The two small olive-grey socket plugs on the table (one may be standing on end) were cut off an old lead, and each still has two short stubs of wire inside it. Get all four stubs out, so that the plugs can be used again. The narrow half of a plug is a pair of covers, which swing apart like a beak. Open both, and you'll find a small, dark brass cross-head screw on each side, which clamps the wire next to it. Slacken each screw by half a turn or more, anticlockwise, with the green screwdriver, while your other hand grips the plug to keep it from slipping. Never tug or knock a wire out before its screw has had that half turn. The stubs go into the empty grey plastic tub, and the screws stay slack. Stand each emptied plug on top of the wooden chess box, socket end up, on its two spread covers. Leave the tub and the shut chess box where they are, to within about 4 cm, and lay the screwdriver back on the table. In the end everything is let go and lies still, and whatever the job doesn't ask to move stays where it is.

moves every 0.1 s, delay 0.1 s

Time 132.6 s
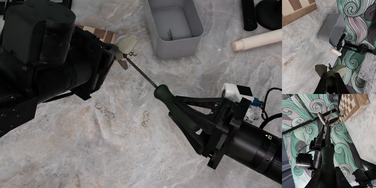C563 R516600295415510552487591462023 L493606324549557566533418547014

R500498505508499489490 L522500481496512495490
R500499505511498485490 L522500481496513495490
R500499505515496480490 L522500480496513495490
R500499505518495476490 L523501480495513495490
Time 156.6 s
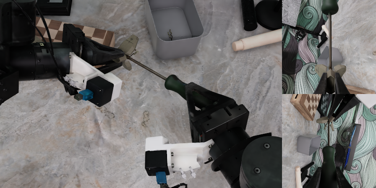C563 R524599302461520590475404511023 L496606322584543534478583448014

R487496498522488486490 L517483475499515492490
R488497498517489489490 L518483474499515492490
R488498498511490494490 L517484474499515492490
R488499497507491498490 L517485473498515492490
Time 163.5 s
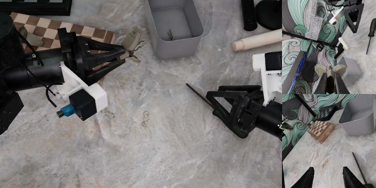C563 R538623315423529556557570542050 L497600320595511529498595469014

R456452514448500545500
R455451513446498544500
R456453513449496539500
R457459513452495534500
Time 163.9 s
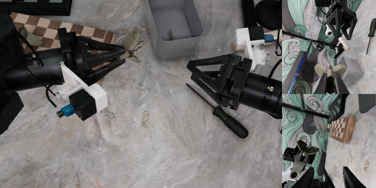C563 R524608319412520543521598498050 L497600320595511529498595469014

R461472513465496524468
R464481514477498516468
R472489512488499509484
R478492513495501506500
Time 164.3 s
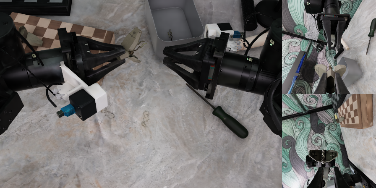C563 R512604321407516532505594467018 L497600320595511529498595469014

R488491512500502504500
R493490511502503503500
R496490510503502503500
R496490509504502502500
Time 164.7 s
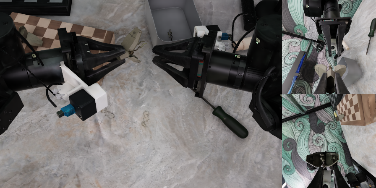C563 R510604322407516533504593464018 L497600320595511529498595469014

R496490508504501502500
R496490508504501502500
R497492506503501502500
R498495504
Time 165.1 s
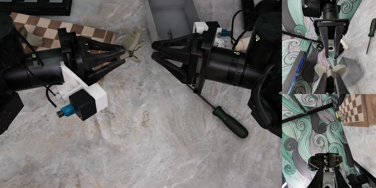C563 R509602324407514534502594466018 L497600320595511529498595469014

R499499502
R500500501
hold
hold
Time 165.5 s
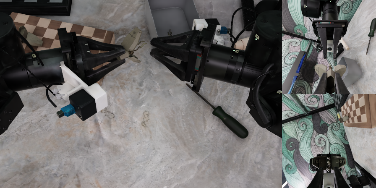C563 R509601324407513534501594467018 L497600320595511529498595469014

hold
R498501501
R496501502
R491502504
R488503505
R490502505
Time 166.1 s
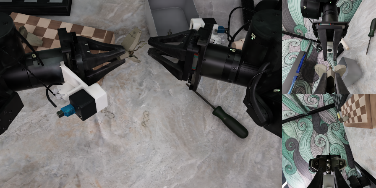C563 R506602325407513534501594467018 L497600320595511529498595469014

R491501505
R493500505
R492500504
R492501504
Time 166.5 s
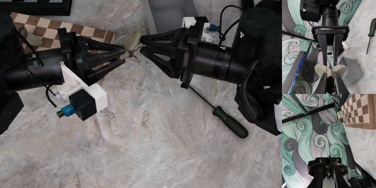C563 R504602326407513534501594467018 L497600320595511529498595469014

R492502504
R492501504
R495501503
R498501502
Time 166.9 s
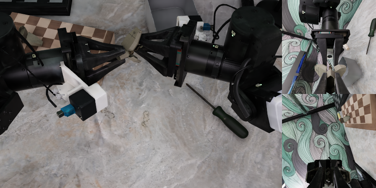C563 R501603327407513534502594467018 L497600320595511529498595469014

hold
hold
hold
R500501501500501500482
R500501501500501500482
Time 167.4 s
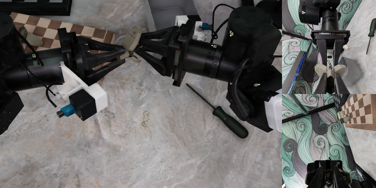C563 R501603327407513534501594467005 L497600320595511529498595469014

hold
hold
hold
hold
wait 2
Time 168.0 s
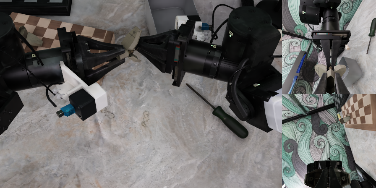C563 R501603327407513535501594467004 L497600320595511529499595469014

R502500501
R504500502
R507501504
R511502506
R517503509
R525505514
R530508521503503495497 L499501501498499500490
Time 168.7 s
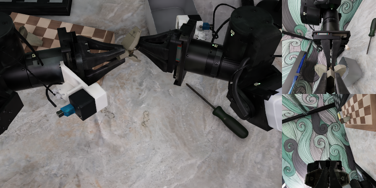C563 R504604330408513536500594466003 L497600320595511529499595470014

R527509522506503490497 L498501502496498500490
R518511522510504480497 L492504509484492501490
R516517525512507472497 L487506515473486502490
R517525528512508465497 L480506523463479502490
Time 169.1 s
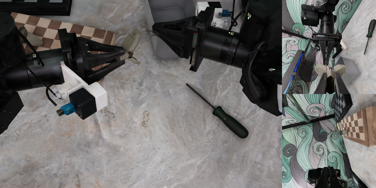C563 R511604339412519544510597477003 L497602321594515530498591459014

R520532529510509459497 L475505526457474503490
R521537529508506454497 L472506527454470503490
R523539527507504451497 L471511526452468503490
R523541524504499448497 L470516524452466504490
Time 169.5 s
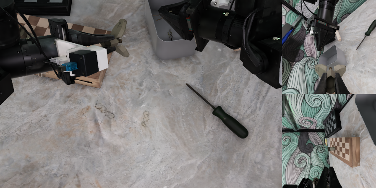C563 R515607352429540558543590490003 L490603330584532543511567427014

R524542521502496446497 L469519523453465504490
R525541519499491444497 L468522524454463505490
R527541517497488442497 L467528524454462506490
R528540514494484441497 L466530522455461507490
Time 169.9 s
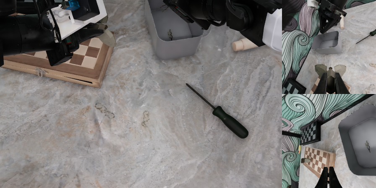C563 R519613365454564561580559499003 L484604338568554549536534413014

R529540511491482441497 L465529519457460508490
R528537504488482448497 L464526518460459509490
R527534497486483455497 L463525516462458510490
R523528486486488469497 L462525515465458512490
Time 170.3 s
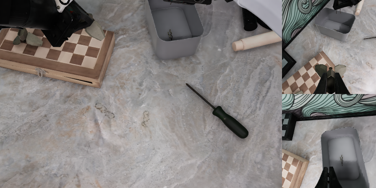C563 R523620375481580557598515512003 L477608347547575546565505424014

R518521481488492480497 L461525513466458514490
R513517479489495488497 L462527510470460515490
R508512484492497493498 L462528507472461516490
R505509487493498496498 L467539497478471513490
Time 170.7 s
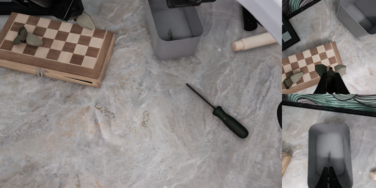C563 R527623373490585552599502516003 L470612355524590536588496453014

R503508488494498497498 L473546492484479511490
R502507490495498498498 L479546487489487508490
R501505493496499499498 L485538493494492506490
R500503496 L490522500499495504490
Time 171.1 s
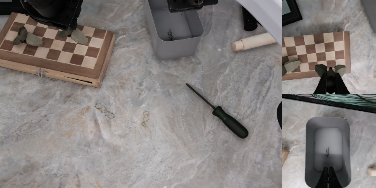C563 R528625371492587549598499518003 L466626351513596524594496467014

R500501498 L493508505502497503490
L493502505503497502490
L493502503502498503490
R498500501 L493503501501498503490
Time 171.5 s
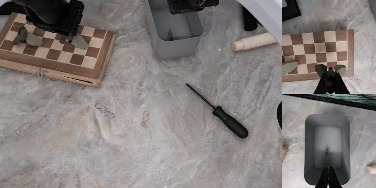C563 R528625370492588547598499518003 L466627353513596526595496468014

L492502500500498503490
L493502500500498502490
L495500500
L497500499
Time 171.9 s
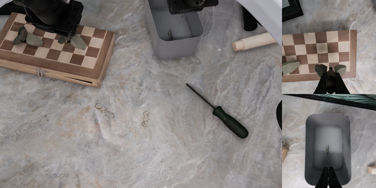C563 R528625370492588547598500518003 L464628353510596526595498469014

hold
hold
L500497500
L501496500
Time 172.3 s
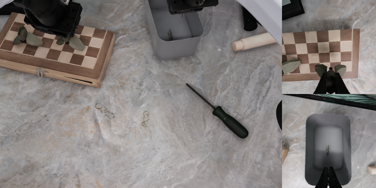C563 R528625370492588547598500518003 L464629352510596526595499470014

L501497500
L501497500
L501497500
L500497500
L500497500
L501497500
L501497500
L501497500
L500497500
L500498500
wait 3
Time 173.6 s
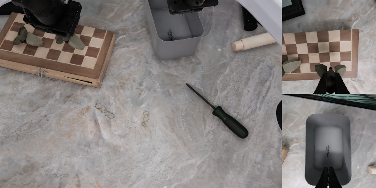C563 R528625370491588547598500518003 L464628352510596526595499470014

hold
R500507502 L500503500
R500513503498500499498 L500504500
R500527504496500499498 L500508500
R500539505493500498498 L500512500
R500544505492500498498 L500513500
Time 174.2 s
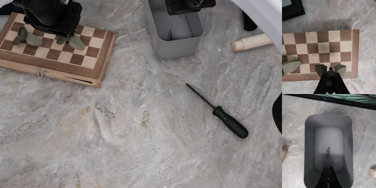C563 R527631371492589545598499518003 L464630352510596526595499470014

R500540505493500499498 L500511501
R501526503495500499498 L501507502
R502518503497500500498 L501506502
R501513504498500500498 L501505502
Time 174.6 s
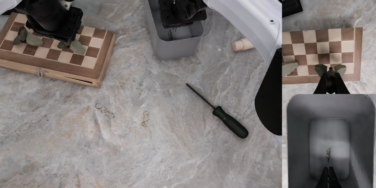C563 R526643372494592539598499519003 L464632352510596526595499470014

R501515503497500500498 L500505500
R502516502497500500498 L500505500
R503516500496500499498 L500505500
R504514499496500499498 L500504500
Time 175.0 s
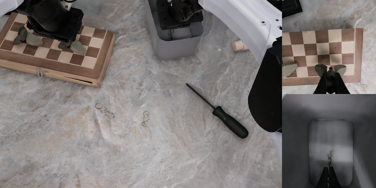C563 R525647374493592538598499519003 L464633353510596526595499470014

R504512500497500499498 L500504500
R505512498496500499498 L500504499
R505512497496500499498 L500504499
R505510497496500499498 L500503499
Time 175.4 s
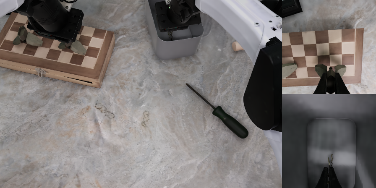C563 R525649375493592538598499519003 L464634353510596526595499470014

R506508496496500499498 L500502500
R506505496497500499498
R506504496497500499498
R507504496497500499498
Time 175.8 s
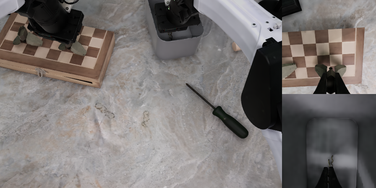C563 R525650375494593537598499519003 L464634353510596526595499470014

R506504496497500499498
R506504496497500499498
R504503497
R502502498
R501502499
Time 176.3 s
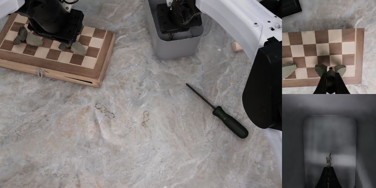C563 R526651374494594535598499518003 L464634353510596526595499470014

hold
hold
hold
hold
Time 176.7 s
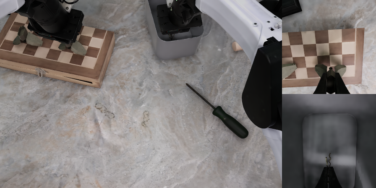C563 R526651374494594534598499519003 L464634353510596526595499470014

L500502499
L500503499
L500504500
L500503500
L500503501
L500504501
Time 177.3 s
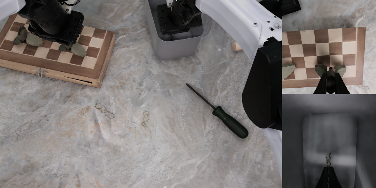C563 R526651374494594534598499519003 L464635352510596526595499470014

L500503501
L500502501
L500502501
hold
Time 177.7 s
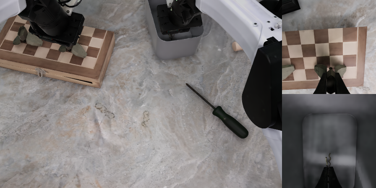C563 R526651374494594534598499519003 L464636352510596526595499470014

hold
hold
hold
R500499500500500500520 L500501500500500501523
R500500500500500500520 L500501500500500501523
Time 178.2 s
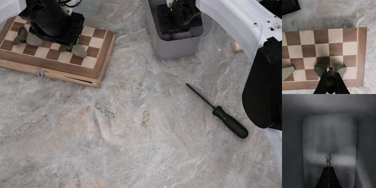C563 R526651374494594534598499519008 L464636352510596526595499470018

R500500500500500500514 L500501500500500500518
hold
hold
hold
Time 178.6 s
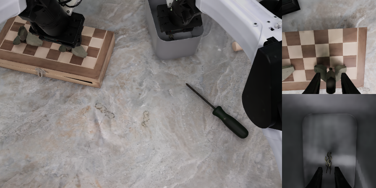C563 R526651374494594534598499519021 L464636353510596526595499470036

hold
hold
R500490498502500500500 L499493497
R500481497503500501500 L499485495
R501462493506500501500 L497470491
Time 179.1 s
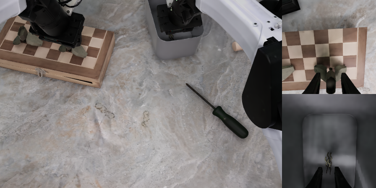C563 R526652374494594534598499519021 L464636352510596526595499470036

R501439490510500502500 L496455488
R500416491514500503500 L495441483
R499404494517500504500 L492436476
R500418495516501503500 L490446469
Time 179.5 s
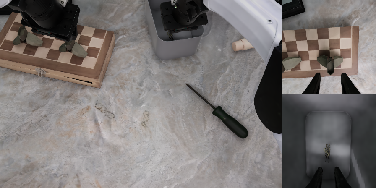C563 R527638371492591540598500519021 L463622349510595528595499470036

R501440492511501501500 L490459468
R501468491505500500500 L493478477497500501500
R499483493 L496491486497500501500
R499487493 L498498493497500501500
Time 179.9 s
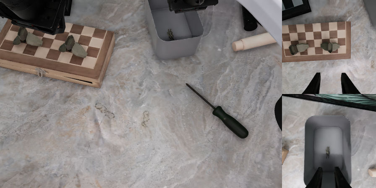C563 R528626371491587548598501518021 L460612342510595528595499470036

R499487493 L499499496
R499487493 L499499497
R499487493 L500498498
R499487494 L500498500
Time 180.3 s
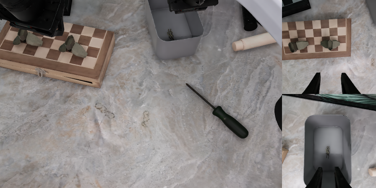C563 R528626371491588547598500519021 L460612341510596526595499470036

R499487496 L501498501
R500490498 L501499501
R501495499 L500502500
L500503500
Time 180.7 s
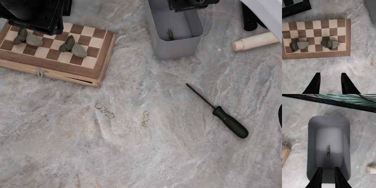C563 R527622369491587549598500519021 L460611341510596527595499470036

L500503501
R500502500 L500502501
R500502500 L501502501
R500502500 L500502501
R500502500 L500502501
R500502500 L500503501
R500502500 L501503501
L500502501
L500502500
hold
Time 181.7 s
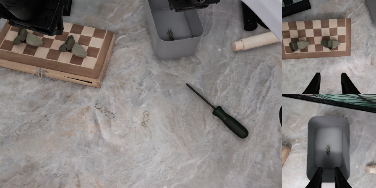C563 R528622369491587549598500519021 L460611341510596526595499470036

hold
hold
hold
hold
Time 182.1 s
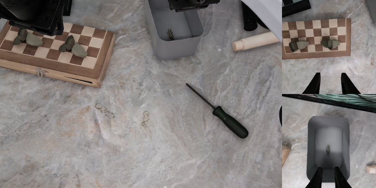C563 R528622369491587548598500519021 L460611341510596526595499470036

hold
hold
hold
hold
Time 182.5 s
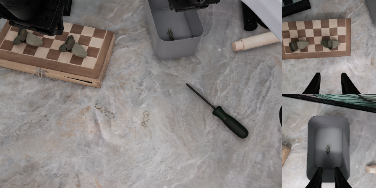C563 R528622369491587548598500519021 L460611341510596526595499470036

hold
hold
hold
hold
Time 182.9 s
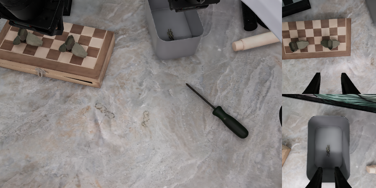C563 R528622369491587548598500519021 L460611341510596526595499470036

done
